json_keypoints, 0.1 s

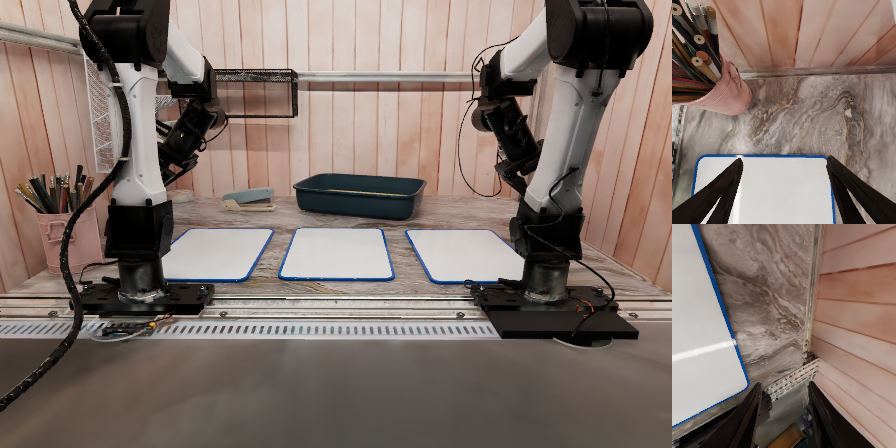R 208 -387 131, -4 -52 -85, -2 -85 52, 49. L 289 389 133, -1 57 -82, 100 -1 -2, 89. Camera -591 5 314, 96 1 -29, 1 -100 0
{"right": {"points": [212.6, -324.3, 233.5, 208.9, -357.5, 113.1, 207.3, -416.6, 149.5]}, "left": {"points": [290.5, 320.2, 230.9, 344.0, 388.4, 131.5, 234.6, 390.0, 134.0]}}

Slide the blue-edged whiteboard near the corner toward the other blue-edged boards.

{"right": {"points": [212.8, -322.8, 238.8, 210.0, -355.1, 118.1, 207.6, -414.9, 154.4]}, "left": {"points": [284.4, 317.9, 237.4, 338.7, 386.3, 138.5, 229.1, 387.9, 140.2]}}
